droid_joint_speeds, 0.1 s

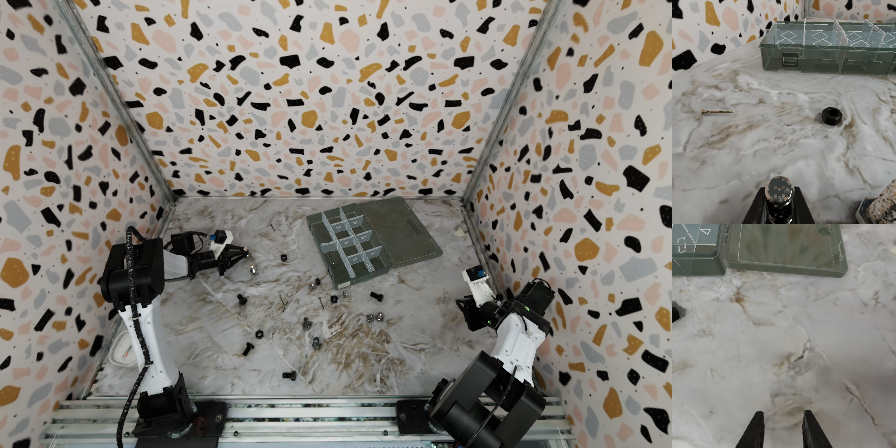R joints -45 66 38 -38 -40 -56, 246 -397 123, 68 24 -69, 33 -94 0, 25. L joints 12 131 65 22 69 42, 468 240 38, 44 -86 -24, -89 -45 0, 14. Camera -131 -47 883, 65 -2 -76, -1 -100 1

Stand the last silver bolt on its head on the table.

[0.00, 0.00, 0.00, 0.00, 0.00, 0.00, 0.74, 0.00, 0.00, 0.00, 0.00, 0.00, 0.00, 0.65]
